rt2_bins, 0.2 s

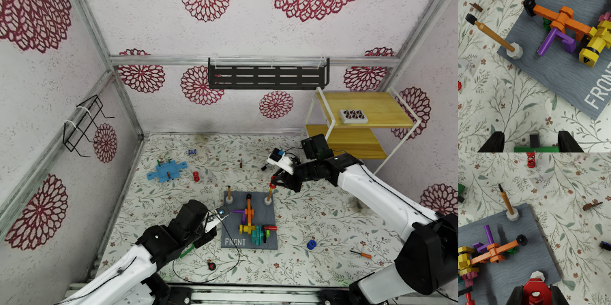R 342 -76 198, 25 64 -72, 92 -40 -3, 24. L 210 154 139, 56 -34 -75, -78 -52 -35, 43. Camera -74 76 833, 65 2 -76, 2 -100 -1

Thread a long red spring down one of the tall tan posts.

0 127 128 124 128 129 129 255 128 128 128 128 128 128 137
